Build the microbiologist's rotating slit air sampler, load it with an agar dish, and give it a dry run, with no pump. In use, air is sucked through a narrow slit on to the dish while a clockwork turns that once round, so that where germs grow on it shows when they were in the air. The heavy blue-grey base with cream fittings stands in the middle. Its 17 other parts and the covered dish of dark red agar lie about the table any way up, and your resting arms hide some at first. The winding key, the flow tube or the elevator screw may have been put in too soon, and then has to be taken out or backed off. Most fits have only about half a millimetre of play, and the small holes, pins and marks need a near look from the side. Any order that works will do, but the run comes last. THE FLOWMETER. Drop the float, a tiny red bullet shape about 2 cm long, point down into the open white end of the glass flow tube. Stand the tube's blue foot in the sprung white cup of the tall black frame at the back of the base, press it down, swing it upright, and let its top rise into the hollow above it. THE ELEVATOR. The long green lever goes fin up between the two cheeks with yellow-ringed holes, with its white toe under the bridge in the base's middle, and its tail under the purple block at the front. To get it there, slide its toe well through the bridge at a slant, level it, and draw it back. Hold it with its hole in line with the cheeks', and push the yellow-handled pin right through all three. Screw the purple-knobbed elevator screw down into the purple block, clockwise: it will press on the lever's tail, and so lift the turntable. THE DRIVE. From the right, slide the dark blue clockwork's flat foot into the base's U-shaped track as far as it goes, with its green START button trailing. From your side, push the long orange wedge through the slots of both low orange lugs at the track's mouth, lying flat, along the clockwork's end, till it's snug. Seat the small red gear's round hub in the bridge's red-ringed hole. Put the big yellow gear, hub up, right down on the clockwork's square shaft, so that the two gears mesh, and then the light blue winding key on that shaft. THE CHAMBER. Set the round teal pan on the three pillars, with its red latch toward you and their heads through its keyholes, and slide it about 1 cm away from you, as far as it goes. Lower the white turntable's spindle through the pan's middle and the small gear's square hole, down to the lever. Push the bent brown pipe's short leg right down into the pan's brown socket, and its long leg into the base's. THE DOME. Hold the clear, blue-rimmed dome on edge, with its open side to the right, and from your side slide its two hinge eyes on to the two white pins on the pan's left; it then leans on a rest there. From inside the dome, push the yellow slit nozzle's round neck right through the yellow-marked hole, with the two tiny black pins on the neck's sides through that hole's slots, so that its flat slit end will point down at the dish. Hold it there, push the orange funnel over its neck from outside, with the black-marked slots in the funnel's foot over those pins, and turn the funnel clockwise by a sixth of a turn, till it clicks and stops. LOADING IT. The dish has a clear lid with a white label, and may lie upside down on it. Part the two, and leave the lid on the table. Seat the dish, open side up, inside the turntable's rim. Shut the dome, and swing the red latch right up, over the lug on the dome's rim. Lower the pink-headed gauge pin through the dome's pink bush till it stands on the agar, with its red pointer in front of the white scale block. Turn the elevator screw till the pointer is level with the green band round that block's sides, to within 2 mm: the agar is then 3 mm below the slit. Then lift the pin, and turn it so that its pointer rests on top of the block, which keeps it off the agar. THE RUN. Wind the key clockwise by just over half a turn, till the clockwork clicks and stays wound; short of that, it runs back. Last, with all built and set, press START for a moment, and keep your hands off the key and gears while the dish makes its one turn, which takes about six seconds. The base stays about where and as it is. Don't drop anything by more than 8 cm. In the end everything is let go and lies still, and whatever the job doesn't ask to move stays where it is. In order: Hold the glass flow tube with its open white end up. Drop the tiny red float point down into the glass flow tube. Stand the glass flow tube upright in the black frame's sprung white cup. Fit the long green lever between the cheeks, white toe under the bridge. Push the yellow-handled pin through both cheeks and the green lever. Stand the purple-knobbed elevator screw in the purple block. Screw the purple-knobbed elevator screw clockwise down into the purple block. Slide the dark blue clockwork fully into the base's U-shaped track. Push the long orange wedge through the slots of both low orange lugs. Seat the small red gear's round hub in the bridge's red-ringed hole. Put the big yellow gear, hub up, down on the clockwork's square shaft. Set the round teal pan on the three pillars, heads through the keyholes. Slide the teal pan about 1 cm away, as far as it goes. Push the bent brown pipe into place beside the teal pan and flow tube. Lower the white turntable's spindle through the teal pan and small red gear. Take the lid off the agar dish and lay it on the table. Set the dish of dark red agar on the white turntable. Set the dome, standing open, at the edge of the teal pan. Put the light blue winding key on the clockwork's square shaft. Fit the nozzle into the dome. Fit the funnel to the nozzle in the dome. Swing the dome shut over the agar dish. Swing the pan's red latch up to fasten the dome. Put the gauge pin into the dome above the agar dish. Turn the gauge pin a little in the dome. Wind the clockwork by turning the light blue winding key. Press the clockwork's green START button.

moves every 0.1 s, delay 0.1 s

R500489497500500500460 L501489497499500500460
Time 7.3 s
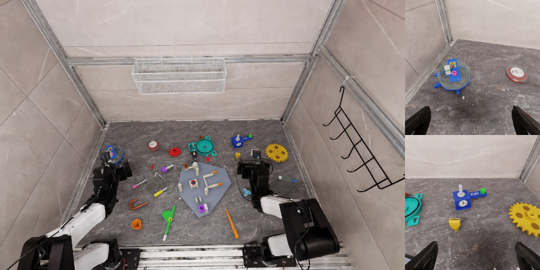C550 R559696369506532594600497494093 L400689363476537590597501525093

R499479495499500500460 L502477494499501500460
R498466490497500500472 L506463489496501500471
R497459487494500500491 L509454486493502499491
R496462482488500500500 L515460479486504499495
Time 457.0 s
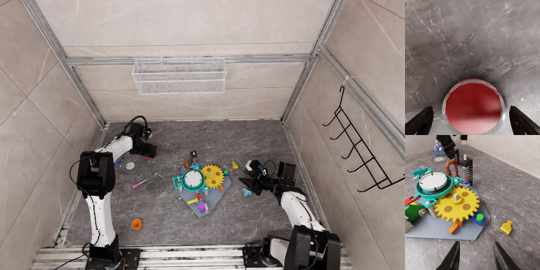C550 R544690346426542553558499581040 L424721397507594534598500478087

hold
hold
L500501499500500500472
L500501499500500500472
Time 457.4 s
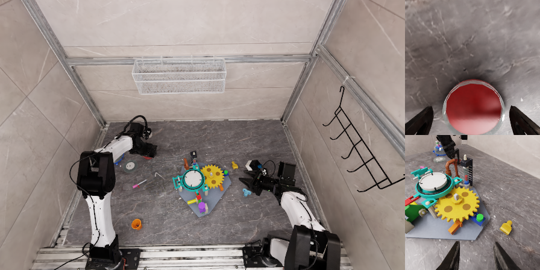C550 R544690346426542553558499581040 L424721397507594534598500478081

L500501499500500500485
L500501499500500500491
L500501499500500500491
L500501499500500500491
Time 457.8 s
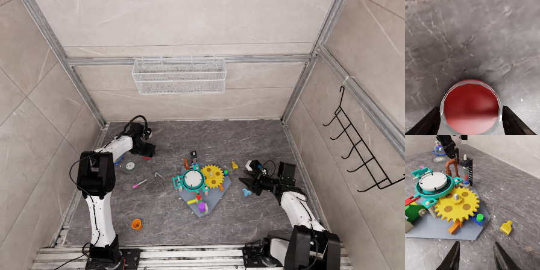C550 R544690346426542553558499581040 L424721397507594534598500478069

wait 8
L500495490496501500490
L499489483492501500490
L501470477493504500490
L504449473495506500490
L521436465498511499490
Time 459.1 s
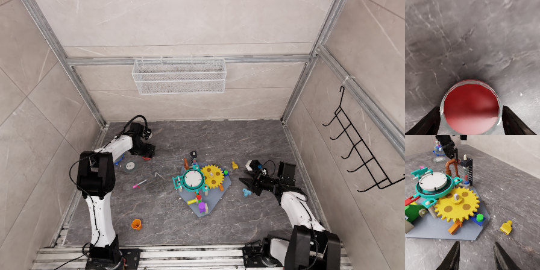C550 R544690346426542553558499581040 L424720394507595529597500477069

L537427463502514499490
L554432459503518498490
L563446454500521498490
L562459452498521499490
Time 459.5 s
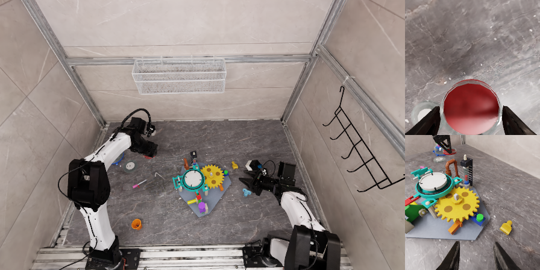C550 R544690346426542553558499581040 L435701385511595531593501464069

L559465453498520499490
L552468455499518499490
L546467458500516498490
L541469459500515498490
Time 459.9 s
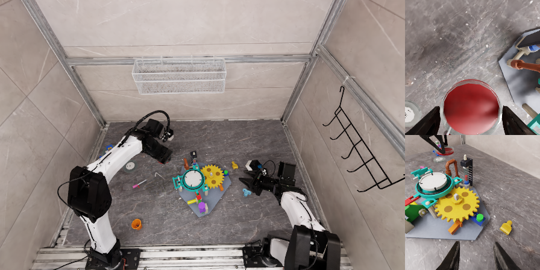C550 R544690346426542553558499581040 L455693372516595527583501444069

L540472459500515498490
L541473459500516498490
L543473459500517498490
L544474461501517497490
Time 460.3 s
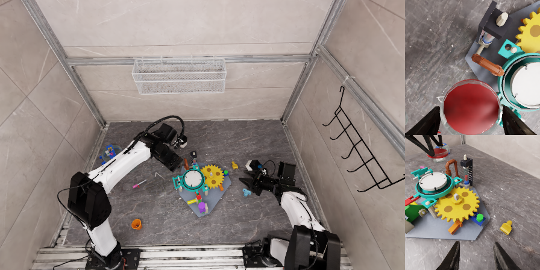C550 R544690346426542553558499581040 L469689360520595523573501431069

L545473464503517496490
L544479475504515494490
L542484486505512493490
L532494498504508493490
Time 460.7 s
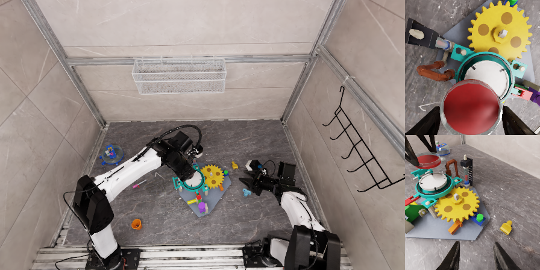C550 R544690346426542553558499581040 L484688348524595519559501419069

L526505506504505494490
L516515506502503496490
L510520502500502498490
L503519498498501500490
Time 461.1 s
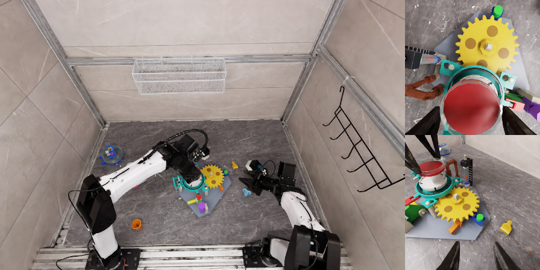C550 R544690346426542553558499581040 L489691348528594520555502417069

L502515498498501500490
L503507498
L504503499
L504499500
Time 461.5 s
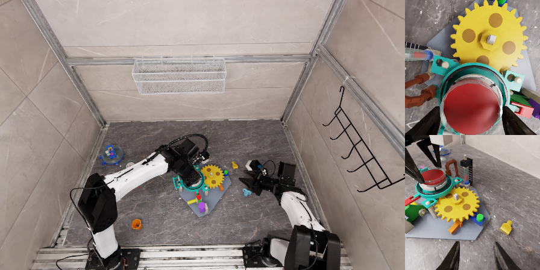C550 R544690346426542553558499581040 L489696348526595519555501417069

L504499500
L504499499
L503499499
L503499499
L503499499
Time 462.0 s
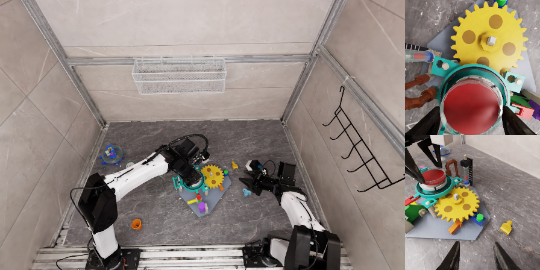C550 R544690346426542553558499581040 L489696348526595519555501417069

L503498499
L502498500
L502498500
L501498501
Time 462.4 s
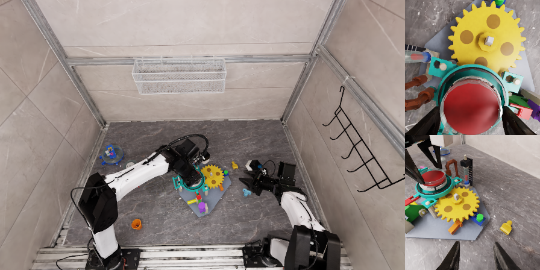C550 R544690346426542553558499581040 L489696347527595518555500416069

L501497501
L501498501
L501498501
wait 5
L498501500500499499490
L496502501
L495503501501499498490
L495505499501499497490
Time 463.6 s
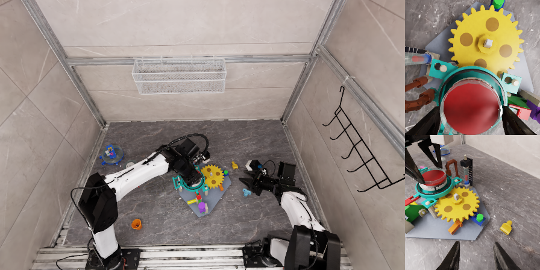C550 R544690346426542553558499581040 L490696348528594518554500416069

L495506498
L496503499
L496504499
L496506499
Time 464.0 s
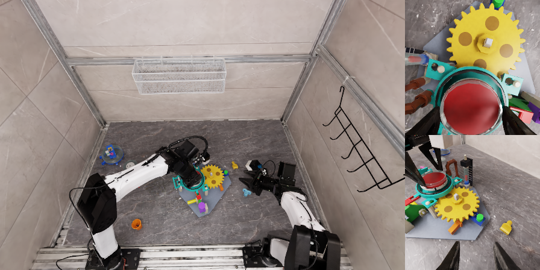C550 R544690346426542553558499581040 L490697347529594519554500416069

L496506499
L496506499
L496506499
L496506499
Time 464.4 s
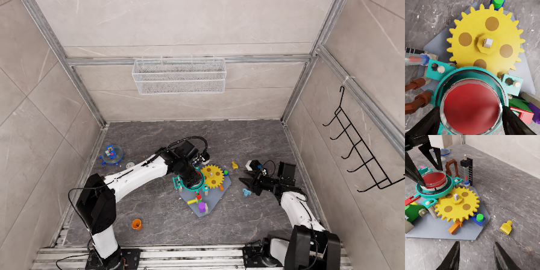C550 R544690346426542553558499581040 L490697347530593519554500416069

L496506499
L496506499
L496506499
L496506499
L495502499
L495499500
L495497499
L494496499
L494496499
L494496499
L494496499
L494496499
L495496499
L495496499
L496497499
L498497499
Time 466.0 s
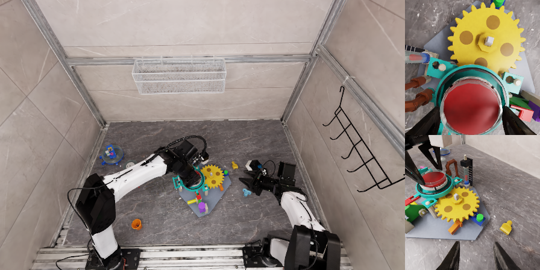C550 R544690346426542553558499581040 L489697347530594519555499416069

hold
hold
L499502500
hold
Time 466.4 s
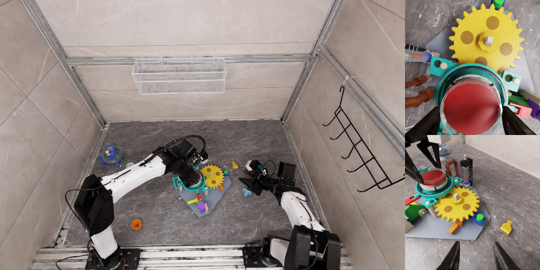C550 R544690346426542553558499581040 L489696347530593519555499416069

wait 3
L501502500
L502503500
L502505500
L503505501
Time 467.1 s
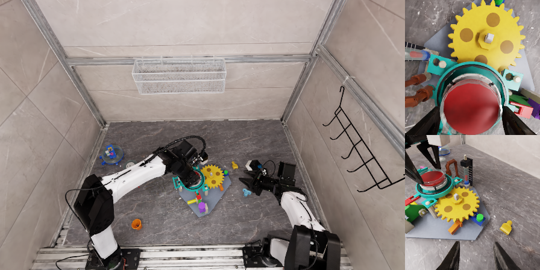C550 R544690346426542553558499581040 L488697347530594518555499416069

L503505501
L503505502
L503505501
L502505500
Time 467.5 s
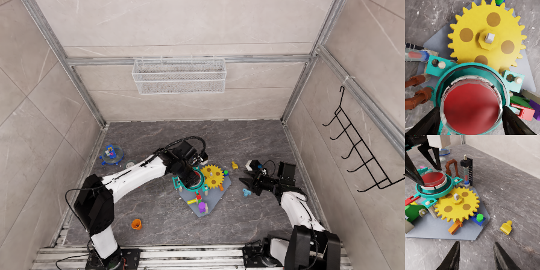C550 R544690346426542553558499581040 L488698347530593519555499416069

L502504500
L502504500
L501504500
L502504500
L502503500
L501503500
L501503500
L501503500
L501503500
L500503501
L500503501
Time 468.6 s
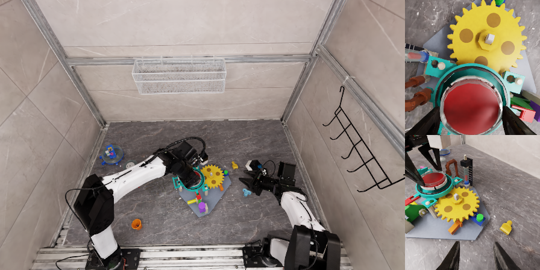C550 R544690346426542553558499581040 L489698347531593519555499416069

L500503501
L501503500
L500503500499500501523
L500503500499500501523
L500502501499500501516
hold
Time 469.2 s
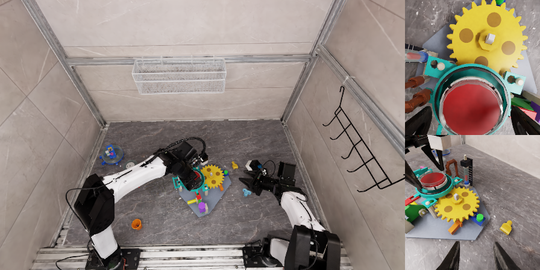C550 R544690346426542553558499581040 L489699347531593519555499416091

hold
L500497500
L500497500
L500497500
L500497500
L501497500
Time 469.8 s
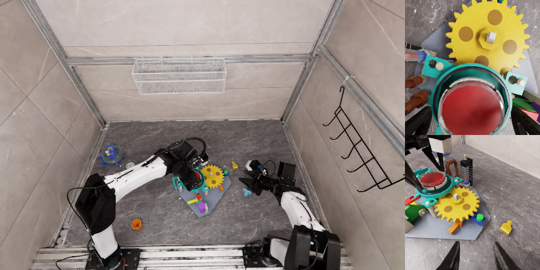C550 R544690346426542553558499581040 L489699347530594518555499416091

L500498500
hold
hold
hold
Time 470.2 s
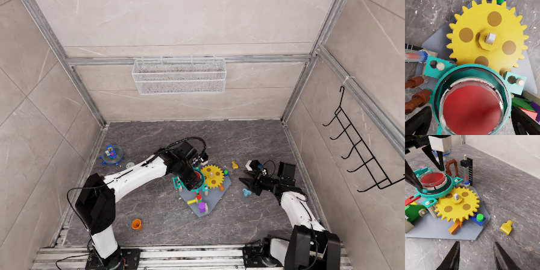C550 R544690346426542553558499581040 L489699347530594518555499416091

R490483500498499509475 L498495499
R480467501497499518475 L496489499
R466446499498494525488 L494482497
R456432496501489528500 L493476496
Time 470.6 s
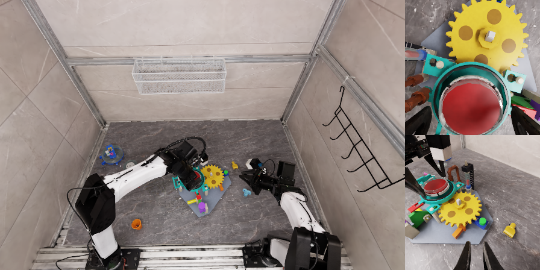C550 R541686346423537552558507581016 L488698347529594518555499416091

R450429490500482529500 L474470505503490499500
R448429487498478529500 L456464515506480498500
R447436484495473525500 L436468524507471498500
R447441483493470522500 L423480526506467498500
